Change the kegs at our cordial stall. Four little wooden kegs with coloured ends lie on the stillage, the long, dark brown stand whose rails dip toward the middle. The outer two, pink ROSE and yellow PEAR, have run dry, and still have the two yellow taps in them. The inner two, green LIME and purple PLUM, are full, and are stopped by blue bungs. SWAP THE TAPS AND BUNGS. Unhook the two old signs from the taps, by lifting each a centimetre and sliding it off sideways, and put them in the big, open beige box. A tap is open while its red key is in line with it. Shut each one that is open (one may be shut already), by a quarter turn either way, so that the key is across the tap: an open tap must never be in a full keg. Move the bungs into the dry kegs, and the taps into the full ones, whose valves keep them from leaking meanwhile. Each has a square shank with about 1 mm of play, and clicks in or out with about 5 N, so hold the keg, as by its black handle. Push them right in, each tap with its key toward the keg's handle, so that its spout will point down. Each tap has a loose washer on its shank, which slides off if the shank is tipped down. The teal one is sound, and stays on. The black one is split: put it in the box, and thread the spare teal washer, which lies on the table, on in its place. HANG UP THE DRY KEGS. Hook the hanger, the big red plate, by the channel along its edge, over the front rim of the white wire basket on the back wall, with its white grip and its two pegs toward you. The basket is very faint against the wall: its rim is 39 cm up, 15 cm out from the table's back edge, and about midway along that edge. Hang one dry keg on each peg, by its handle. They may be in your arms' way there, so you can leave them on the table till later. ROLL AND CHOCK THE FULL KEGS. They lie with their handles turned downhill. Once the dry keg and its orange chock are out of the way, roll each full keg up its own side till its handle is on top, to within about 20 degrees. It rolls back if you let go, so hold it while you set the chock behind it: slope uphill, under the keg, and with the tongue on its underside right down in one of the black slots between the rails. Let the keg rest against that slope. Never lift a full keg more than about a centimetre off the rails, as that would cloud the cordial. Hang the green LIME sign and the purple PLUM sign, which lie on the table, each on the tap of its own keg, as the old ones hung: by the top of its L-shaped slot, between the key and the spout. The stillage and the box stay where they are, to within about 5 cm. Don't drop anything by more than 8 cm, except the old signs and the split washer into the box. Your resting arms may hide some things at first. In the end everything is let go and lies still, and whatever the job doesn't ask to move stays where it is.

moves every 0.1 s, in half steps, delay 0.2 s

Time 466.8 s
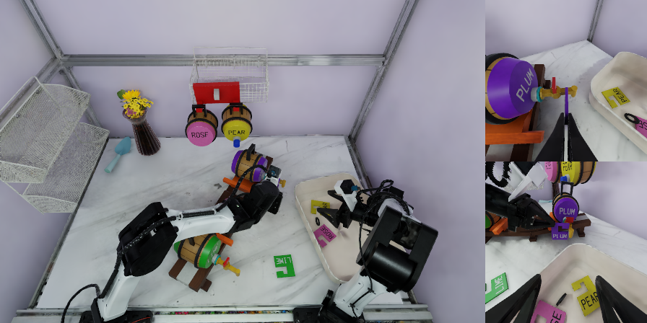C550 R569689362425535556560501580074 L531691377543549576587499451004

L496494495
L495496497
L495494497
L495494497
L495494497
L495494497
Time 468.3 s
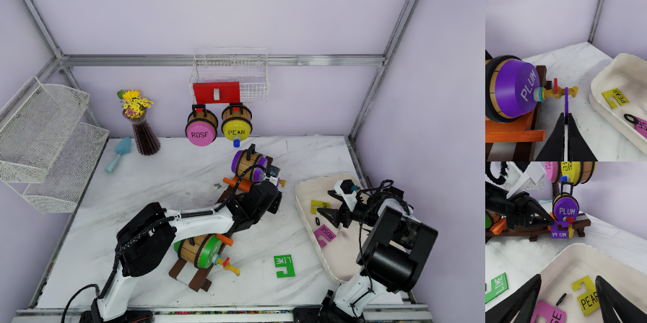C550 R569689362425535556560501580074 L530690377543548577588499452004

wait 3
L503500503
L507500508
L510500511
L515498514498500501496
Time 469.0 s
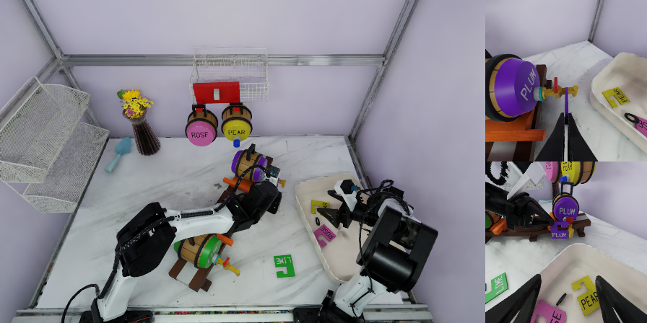C550 R569689362425535556560501580074 L530691377543548576588499452004

L516498511
L515506508
L510520505
L510520505
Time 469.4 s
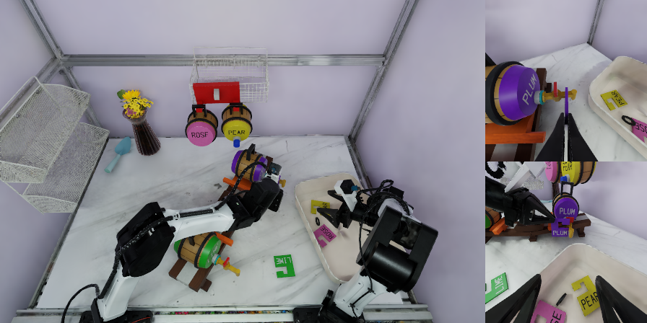C550 R569689362425535556560501580074 L531688378543548577588499452004

L511518507
L510518505
L507516502
L504512501
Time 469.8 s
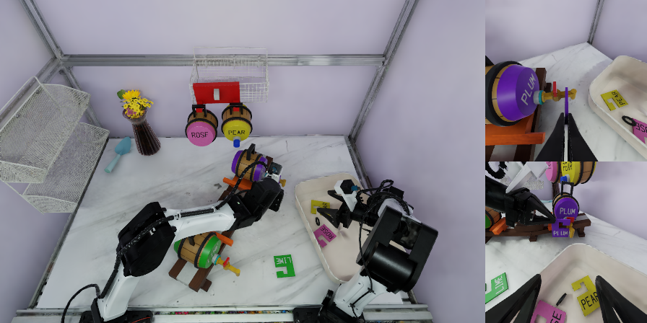C550 R569689362425535556560501580074 L532689378543549576588499452004

hold
hold
hold
hold
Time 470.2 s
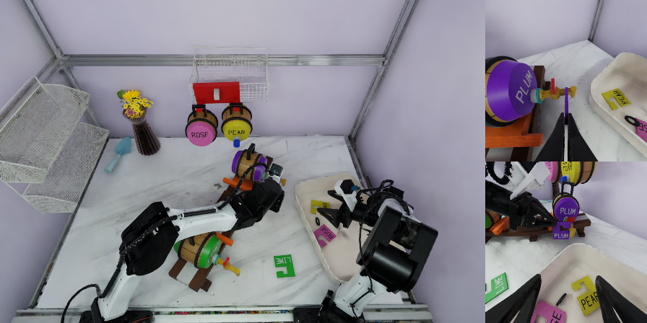C550 R569689362425535556560501580074 L532691378542550576588499452004

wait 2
L497496499
L492496496498500501496
L492496496
L492496496
L492496496
L491496497
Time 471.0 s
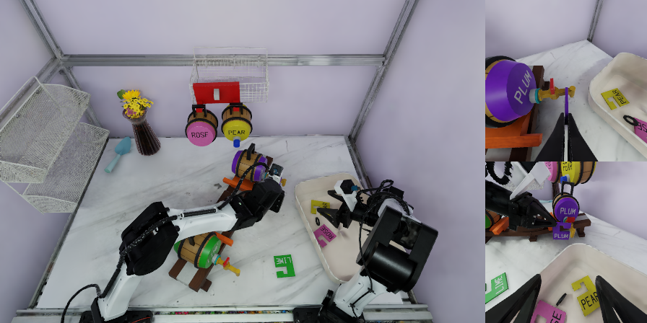C550 R569689362425535556560501580074 L532691378543550575587499451004

L492496496
L492496496
L493496498
L493494498
L496490499
L498486501
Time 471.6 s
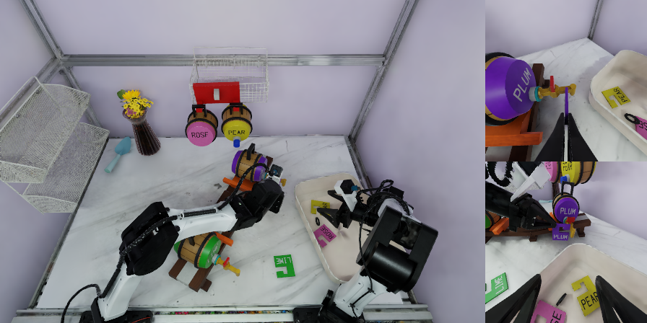C550 R569689362425535556560501580074 L532692378542551575587499451004

L498488501
L498494501
hold
hold
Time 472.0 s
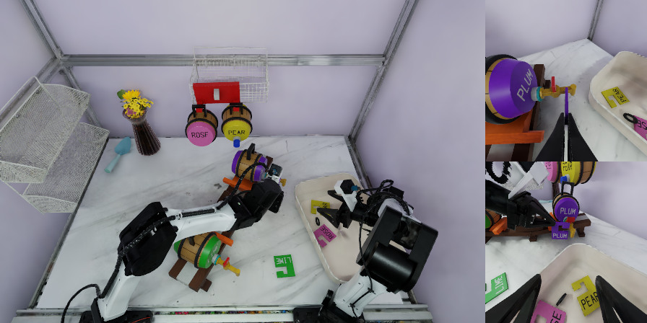C550 R569689362425535556560501580074 L531690378542551575587499451004

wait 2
L504500505
L506500511
L509498514
L512498517
L513498515
L512508511
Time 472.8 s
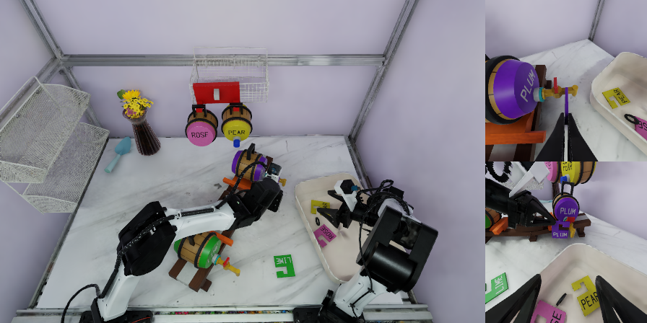C550 R569689362425535556560501580074 L531689379542550576588498452004

L509514508
L509516508
L509516508
L509516508
L509516508
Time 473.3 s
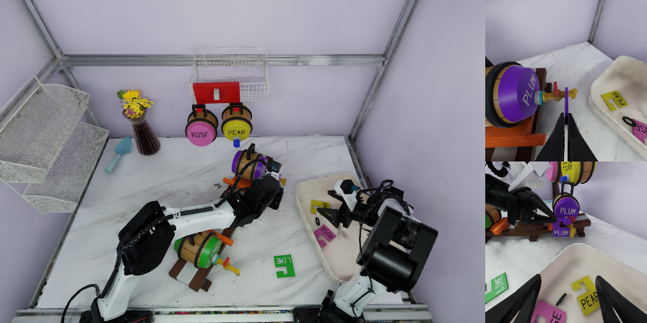C550 R569689362425535556560501580074 L531688379543550575588498452004

L506516504
L503512503
L501508502
hold
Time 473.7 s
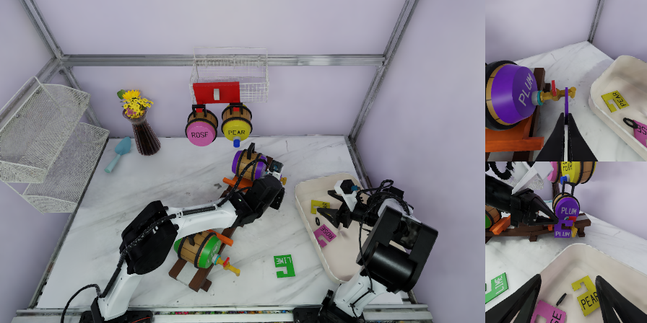C550 R569689362425535556560501580074 L532689380543550575587498452004

L502496499
L501496497
L501496497
L501496497
L501496497
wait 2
L499496496496500501497
L498494492494500502496
L498494494494500502497
L496496493
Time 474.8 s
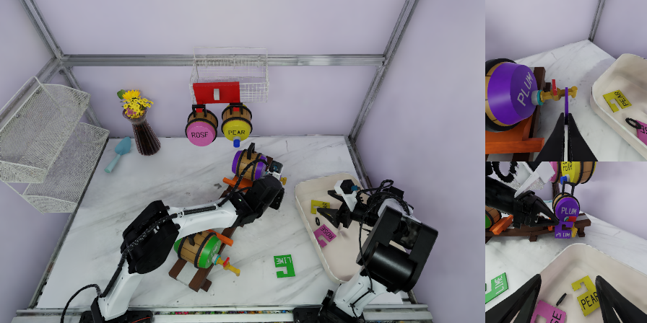C550 R569689362425535556560501580074 L532690380542551575588499452004

L496498495
L496500495
L496496495
L499496496
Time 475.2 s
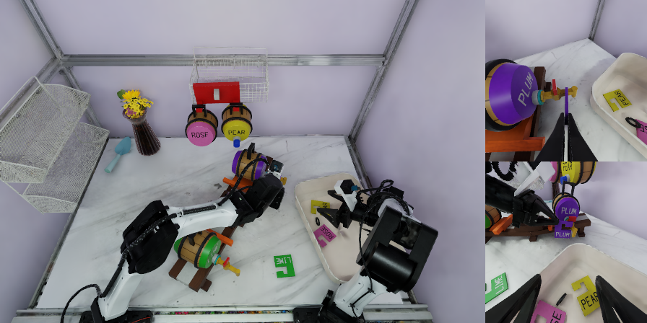C550 R569689362425535556560501580074 L532690380542552575588499452004

L499496496
L499496496
L497496497
L497494499
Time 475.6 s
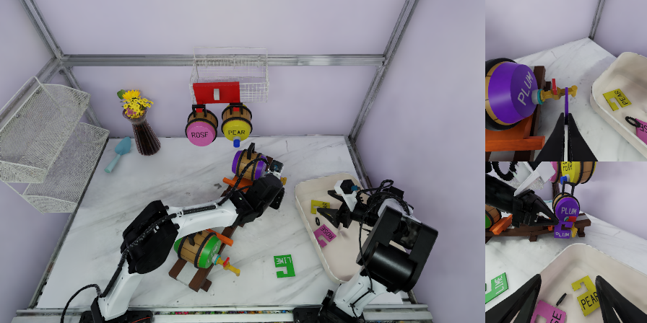C550 R569689362425535556560501580074 L532690380541553574587499452004

L498492501
L500490500
L500490500
L500490500
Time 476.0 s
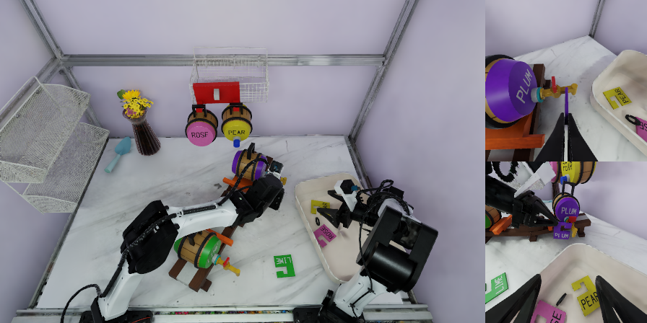C550 R569689362425535556560501580074 L532691380541554573587499452004

L500490500
L500492500
L500494500
hold
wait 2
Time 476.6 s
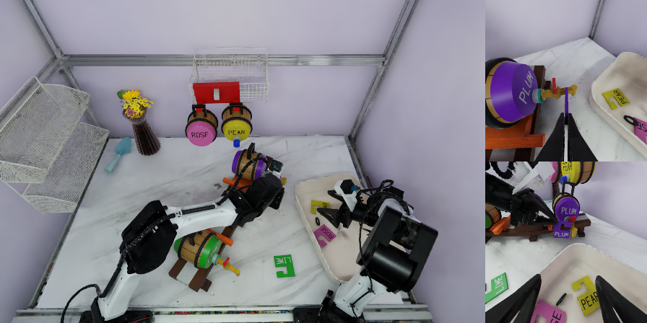C550 R569689362425535556560501580074 L532690380542553574587499452004

L502502506
L505500509
L508500512
L513500513
L511508509
L506522506
L504528505497500505497
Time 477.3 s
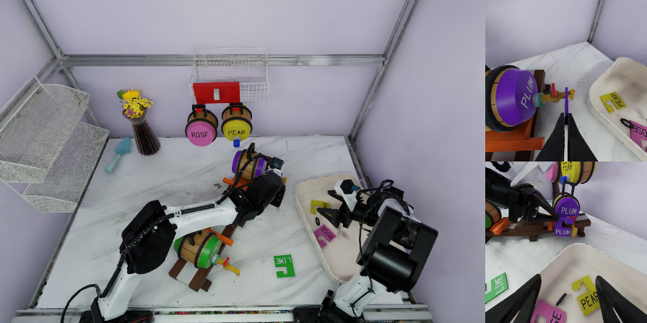C550 R569689362425535556560501580074 L533686380543551574587497452004

L504528505497500505497
L504528505497500505497
L504528505497500505497
L504528505497500505497
L501528504497500505497
L499524503
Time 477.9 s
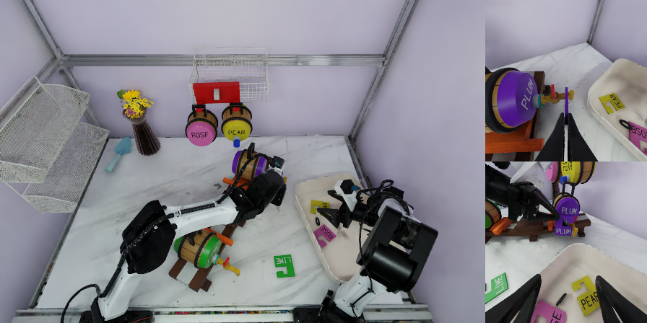C550 R569689362425535556560501580074 L533686381543551574587497451004

L498518501
L498508501
L498504501
hold
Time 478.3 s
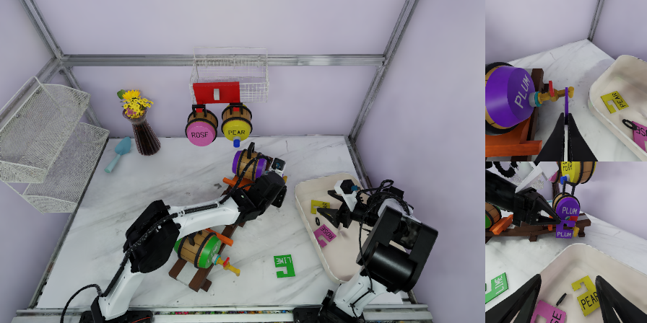C550 R569689362425535556560501580074 L534689381542553574587498451004

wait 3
L494500500497500503497
L489500499495500504496
L491496499
L493494498
L495494497
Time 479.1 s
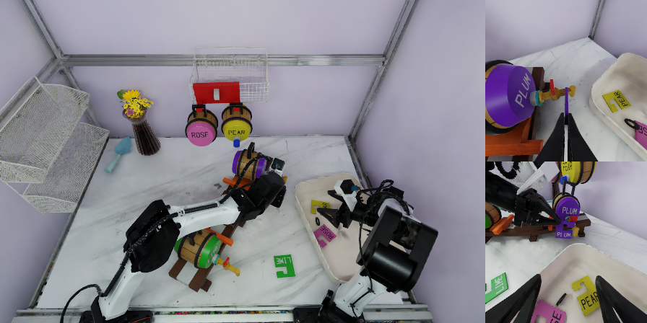C550 R569689362425535556560501580074 L533690381541554573588499452004

L495494497
L495494497
L495494497
L495494497
L495494497
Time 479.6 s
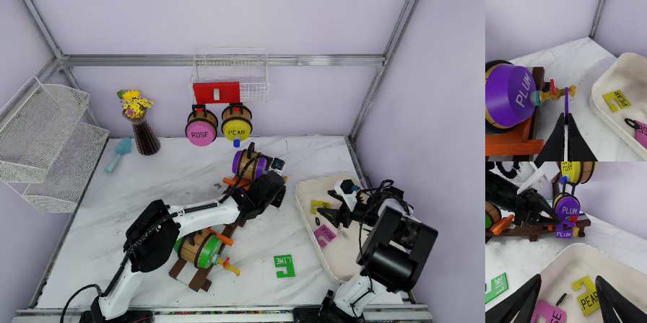C550 R569689362425535556560501580074 L533690381541554573587499452004

L495494497
L495494497
L497492499
L506484498
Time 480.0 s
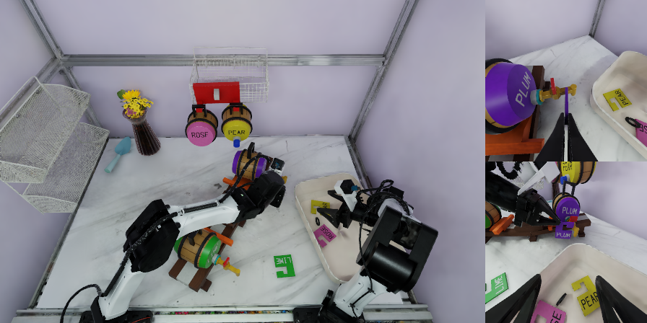C550 R569689362425535556560501580074 L532691381540557572588500452004

L510480497503500495496
L510480497503500495497
L508482498503500495496
L506482500503500495496
L505482503503500495497
L505484503
L505486503
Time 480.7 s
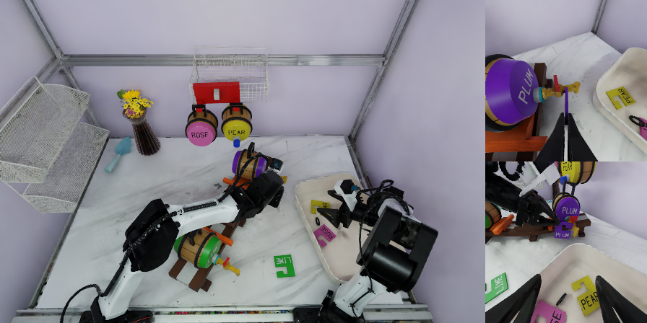C550 R569689362425535556560501580074 L531691381539557572588500452004

L504490501
L504494501
L503496501
hold
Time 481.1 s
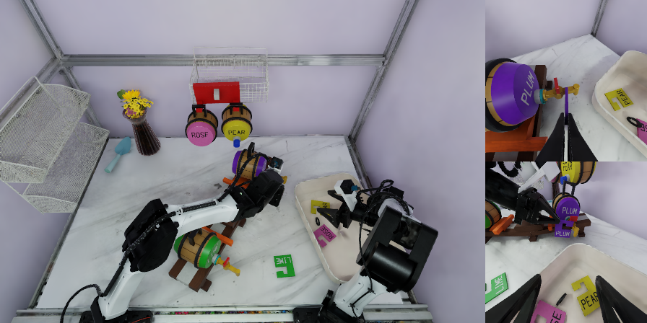C550 R569689362425535556560501580074 L531690382540556572588499452004

hold
hold
hold
hold
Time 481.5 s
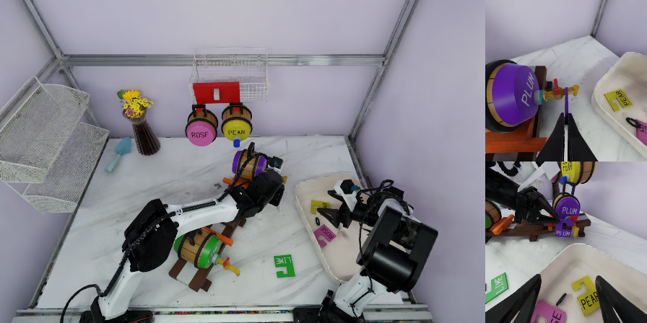C550 R569689362425535556560501580074 L532689382540556573588499452004

hold
L503498497
L508496491496500501496
L506498492
L503504491
L503510491
L502510493
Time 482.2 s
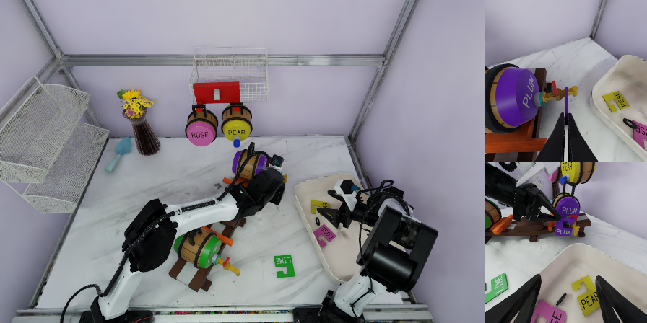C550 R569689362425535556560501580074 L532687382541556572588498452004

L502510493
L500512494
L500514494
L498514494
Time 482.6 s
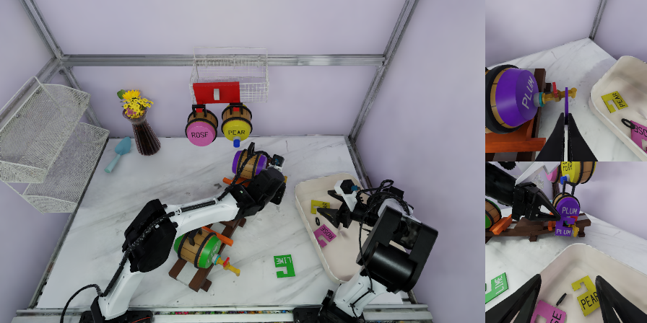C550 R569689362425535556560501580074 L533687382541555572588497452004

L497512497
L496510499
L498510501
L498508501
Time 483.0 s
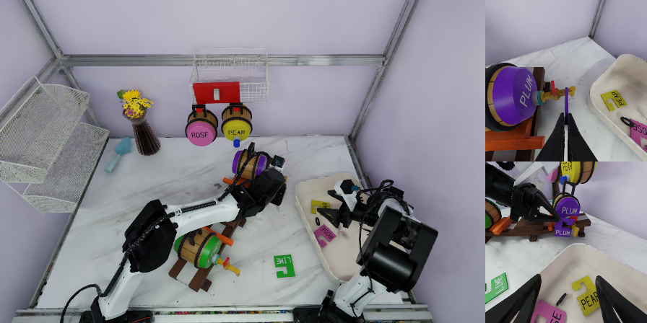C550 R569689362425535556560501580074 L533688381541556572588498452004

L499506503
L499506503
L499506503
L499506503
L501506502
L501506502
L499506503
L498506501
L498506501
L498506501
L498506501
L498506501
L500506500
L499508503
L497510505
L497512505
L496514508
L498510507
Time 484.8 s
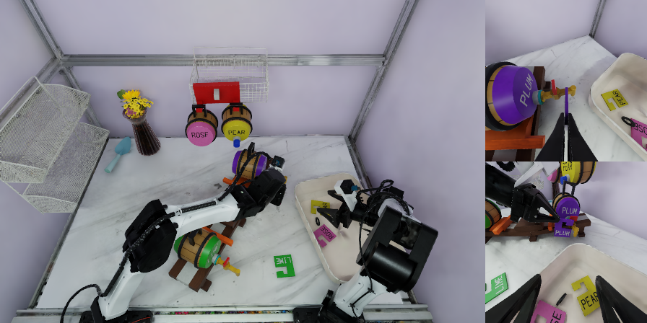C550 R569689362425535556560501580074 L533688381540557572588498452004

L499510504
L501508502
L499506503
L501504502
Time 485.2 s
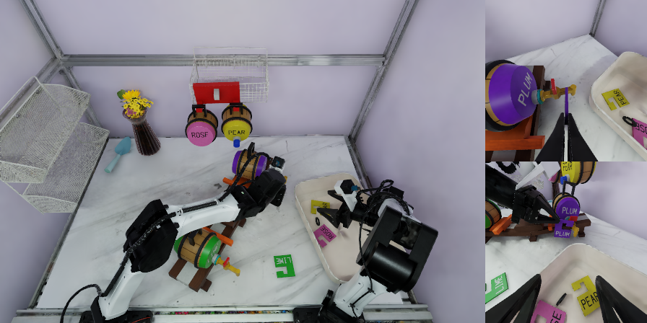C550 R569689362425535556560501580074 L533689381540557572588498452004

L501506502
L499506503
L499508503
L498508501
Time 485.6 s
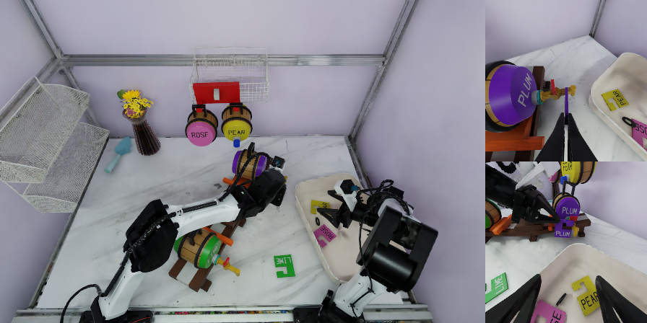C550 R569689362425535556560501580074 L533688381541556572588498452004

L498506501
L498504501
hold
hold
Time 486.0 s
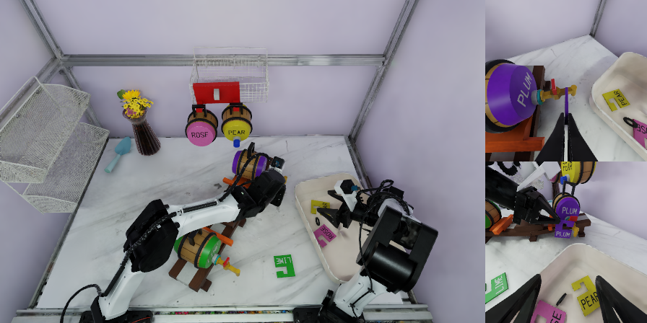C550 R569689362425535556560501580074 L533689381540557572588498452004

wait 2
L502498499
L502496499
L502496499
L502496499
L502494499
L502494499
L502496499
L502494499
L502496499
L502494499
L503494501
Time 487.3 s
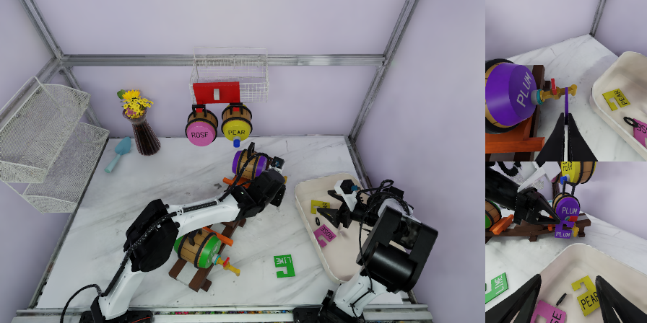C550 R569689362425535556560501580074 L533690381541557571588498452004

L501496502
hold
hold
hold
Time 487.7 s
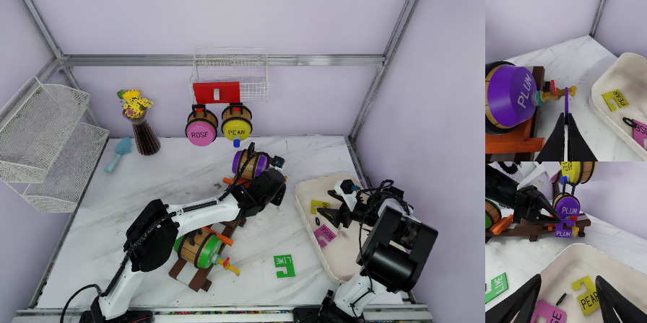C550 R569689362425535556560501580074 L533689381541557572588498452004

L501502504
L505502509
L504502507
L502500506
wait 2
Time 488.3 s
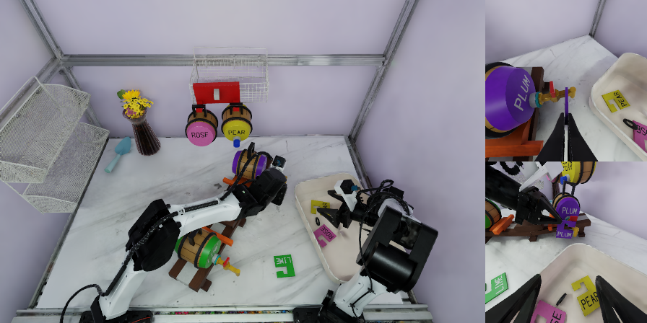C550 R569689362425535556560501580074 L534689382541557572588498452004

hold
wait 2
L501500510
L505502515
L509504520
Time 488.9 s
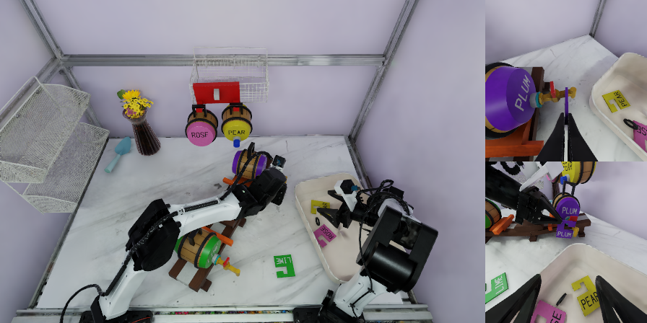C550 R569689362425535556560501580074 L534689382541557572588498452004

L509506520
L509504520
L508504518
L508504518
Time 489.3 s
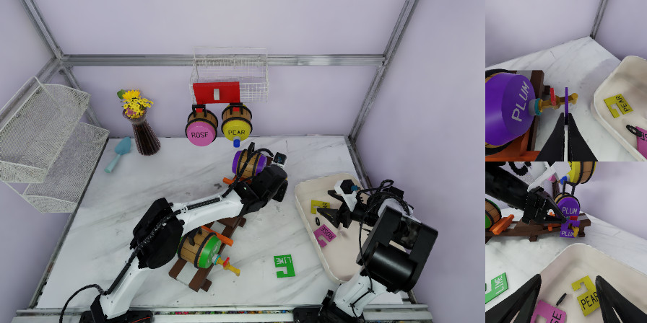C550 R569689362425535556560501580074 L535689386541557572588498452004

L508504518
L506504513
L502506506
L501512502
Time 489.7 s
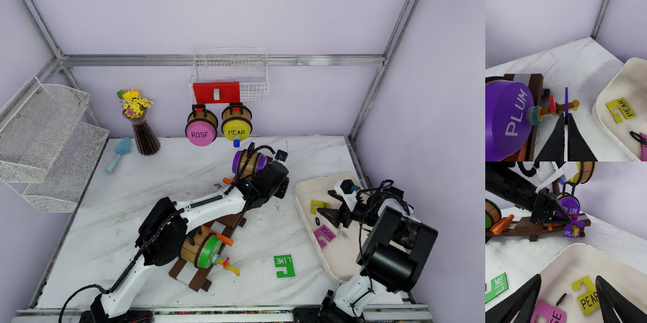C550 R569689362425535556560501580074 L536690389541557572588498452004

L500516500
L500522500
L498522501
L498522501
L498520501
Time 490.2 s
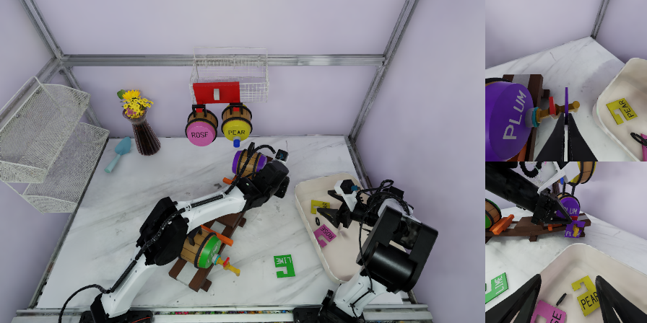C550 R569689362425535556560501580074 L537690389541557571588498452004

L498518501
L498518501
L498514501
L498508501
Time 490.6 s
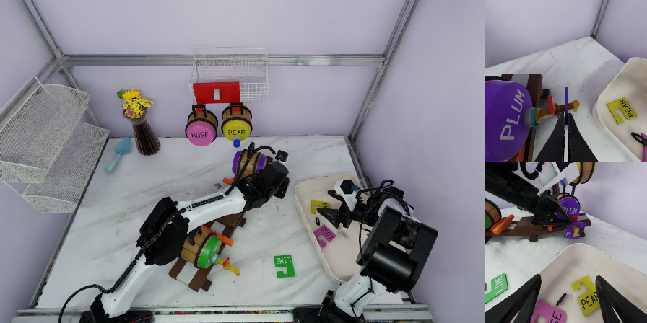C550 R569689362425535556560501580074 L537692389541557571587498452004

L499504503
hold
hold
hold
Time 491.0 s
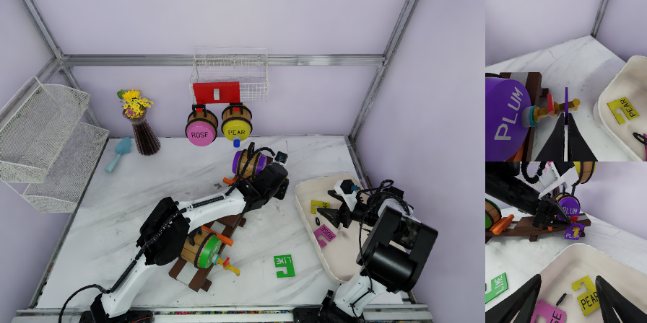C550 R569689362425535556560501580074 L537693389541557571587498452004

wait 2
L496502495
L492502490
L491502486
L489496480
L486492475
L482488472
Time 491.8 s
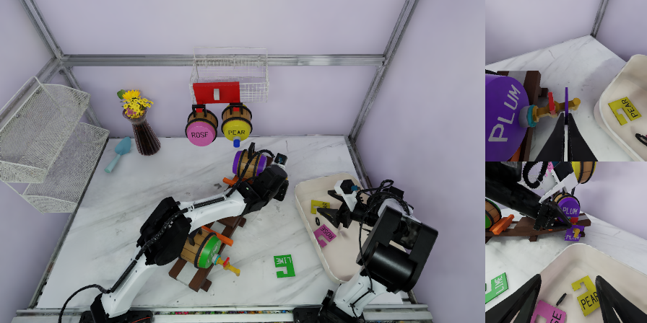C550 R569689362425535556560501580074 L537695389542556572587497451004

L482488470497498505497
L479490469496498508496
L477494470496498508496
L479494467496498508497
